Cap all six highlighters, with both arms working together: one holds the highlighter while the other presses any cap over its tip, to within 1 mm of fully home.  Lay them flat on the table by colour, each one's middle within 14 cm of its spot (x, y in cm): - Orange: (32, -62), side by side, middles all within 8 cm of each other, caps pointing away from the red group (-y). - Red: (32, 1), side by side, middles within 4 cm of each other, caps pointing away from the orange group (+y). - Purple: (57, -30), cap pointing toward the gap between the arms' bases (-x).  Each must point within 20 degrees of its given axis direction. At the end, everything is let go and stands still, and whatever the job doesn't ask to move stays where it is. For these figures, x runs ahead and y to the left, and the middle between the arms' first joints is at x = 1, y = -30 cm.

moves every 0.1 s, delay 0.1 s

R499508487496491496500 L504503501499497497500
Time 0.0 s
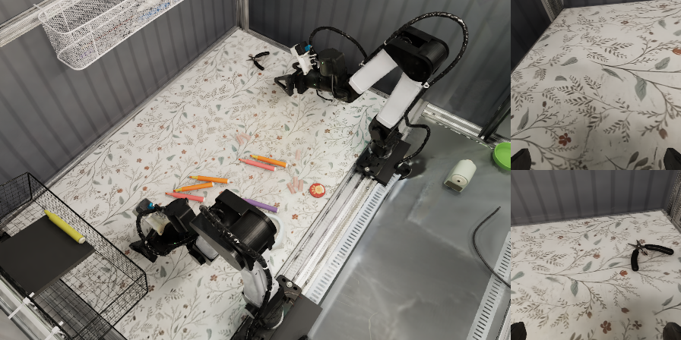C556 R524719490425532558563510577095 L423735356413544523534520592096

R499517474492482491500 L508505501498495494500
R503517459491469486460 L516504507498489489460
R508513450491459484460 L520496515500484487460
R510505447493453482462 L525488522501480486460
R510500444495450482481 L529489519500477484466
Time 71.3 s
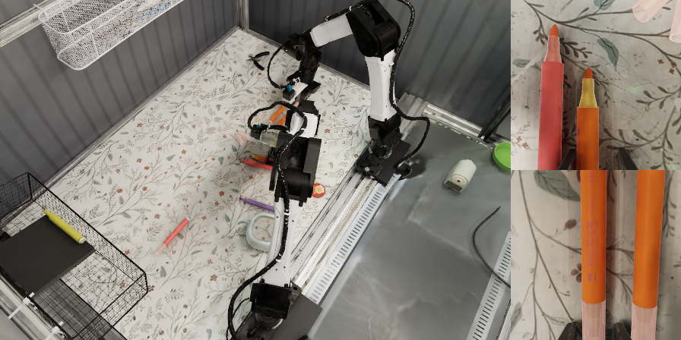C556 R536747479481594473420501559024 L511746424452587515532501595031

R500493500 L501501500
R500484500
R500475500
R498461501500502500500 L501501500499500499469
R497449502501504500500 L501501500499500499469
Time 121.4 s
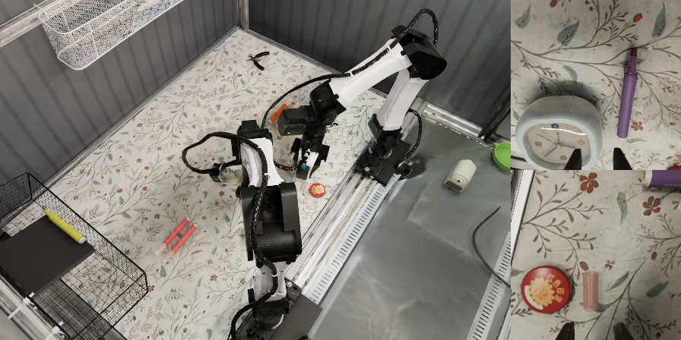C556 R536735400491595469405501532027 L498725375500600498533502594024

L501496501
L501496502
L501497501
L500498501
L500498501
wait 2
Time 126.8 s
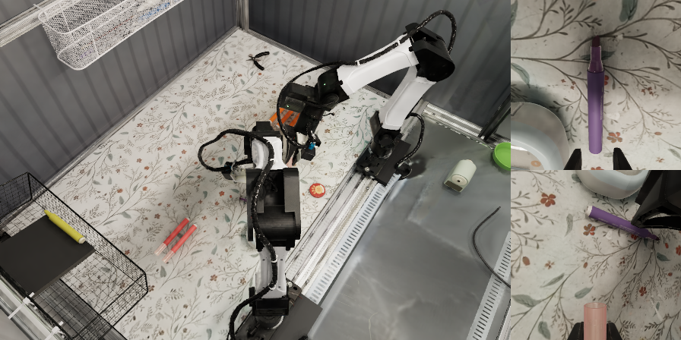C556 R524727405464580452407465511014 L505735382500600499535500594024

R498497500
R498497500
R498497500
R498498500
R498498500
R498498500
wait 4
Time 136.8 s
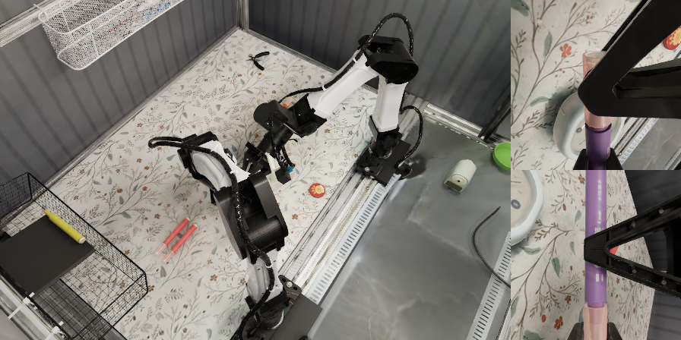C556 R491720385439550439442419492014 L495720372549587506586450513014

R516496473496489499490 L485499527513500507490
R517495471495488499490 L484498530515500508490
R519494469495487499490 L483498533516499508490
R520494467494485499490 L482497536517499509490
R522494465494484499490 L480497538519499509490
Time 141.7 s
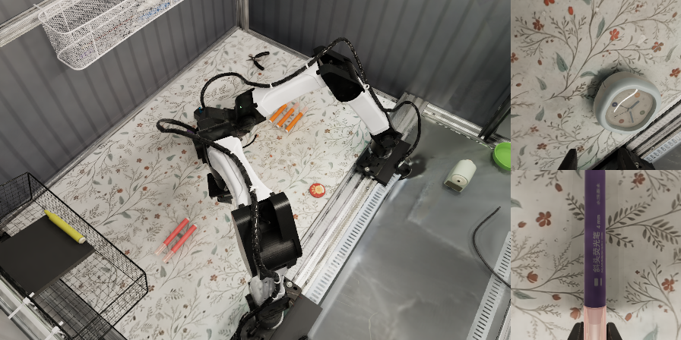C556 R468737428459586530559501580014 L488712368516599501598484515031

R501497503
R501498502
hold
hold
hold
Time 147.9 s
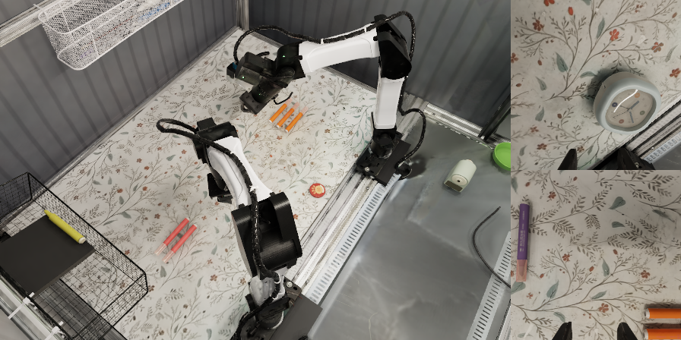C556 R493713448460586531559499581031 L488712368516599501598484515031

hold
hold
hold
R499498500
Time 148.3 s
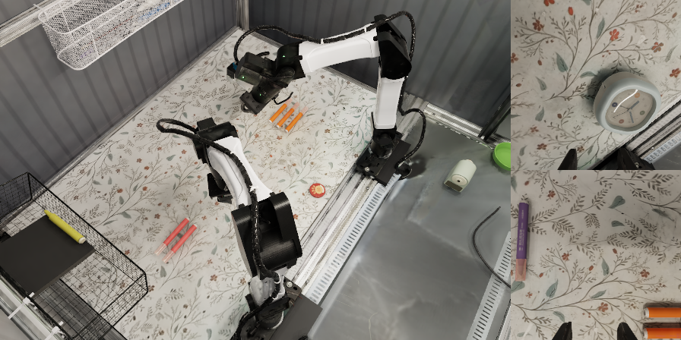C556 R493713448460586531559499581031 L488712368516599501598484515031

done
